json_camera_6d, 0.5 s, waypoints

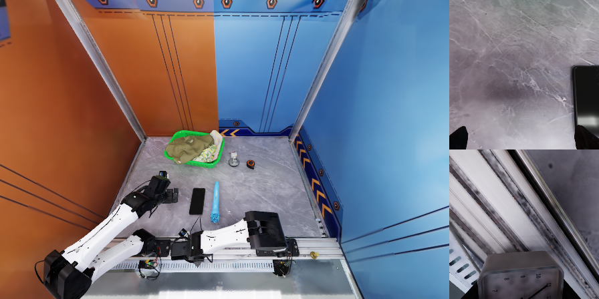R -110 470 730, -9 57 82, 60 -63 50, 61. L -293 226 812, 1 11 99, 100 0 -1, 94. Camera 892, -1 -65 -76
{"right": {"position": [-0.110, 0.470, 0.730], "rotation": [-0.799, -0.533, 0.280, 0.595, -0.629, 0.500], "gripper": 0.061}, "left": {"position": [-0.293, 0.226, 0.812], "rotation": [0.000, -0.994, 0.106, 1.000, -0.001, -0.008], "gripper": 0.094}}

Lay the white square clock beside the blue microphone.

{"right": {"position": [-0.044, 0.339, 0.739], "rotation": [-0.502, -0.748, 0.434, 0.862, -0.395, 0.316], "gripper": 0.037}, "left": {"position": [-0.293, 0.225, 0.812], "rotation": [0.004, -0.994, 0.108, 1.000, 0.003, -0.008], "gripper": 0.094}}
